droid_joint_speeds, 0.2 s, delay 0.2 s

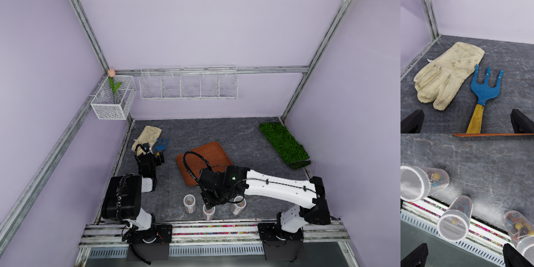R joints 74 93 88 -74 3 48, 100 11 176, 9 17 -98, 42 -90 -12, 82. L joints 3 89 22 48 -9 -3, 391 347 98, 92 20 -33, 21 -98 0, 94. Camera -130 74 894, 64 -1 -77, -2 -100 0

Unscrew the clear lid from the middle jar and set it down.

[0.02, 0.07, 0.06, 0.00, 0.00, 0.00, 0.12, 0.00, 0.00, 0.00, 0.00, 0.00, 0.00, 0.00]
